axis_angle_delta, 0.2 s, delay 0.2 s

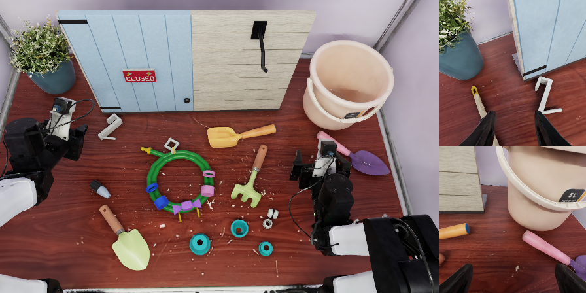R 350 -312 83, 94 -12 -33, -9 -99 11, 88. L 422 311 104, 85 -15 -50, -26 -95 -17, 44. Camera -7 -7 861, 44 -6 -90, -2 -100 5

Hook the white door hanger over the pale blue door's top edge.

left position: 1.5 -3.6 -4.1; rotation: 0.04 0.65 -0.76 33.1; gripper: 2.5
